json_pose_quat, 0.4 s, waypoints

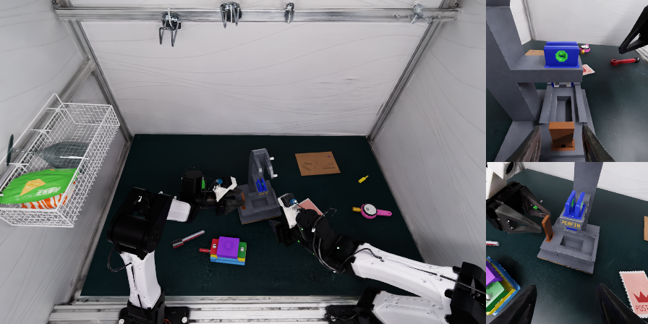R 261 -74 138, 73 44 -53, 51 -86 -1, 65. L 363 55 96, 21 -95 -25, -98 -21 -2, 47. Camera -121 56 877, 64 -1 -77, -1 -100 1
{"right": {"position": [0.261, -0.074, 0.138], "rotation": [0.134, -0.843, -0.231, -0.467], "gripper": 0.065}, "left": {"position": [0.363, 0.055, 0.096], "rotation": [0.378, 0.612, -0.500, 0.483], "gripper": 0.047}}

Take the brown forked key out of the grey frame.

{"right": {"position": [0.261, -0.075, 0.139], "rotation": [0.134, -0.844, -0.231, -0.465]}, "left": {"rotation": [0.378, 0.616, -0.498, 0.480], "gripper": 0.038}}
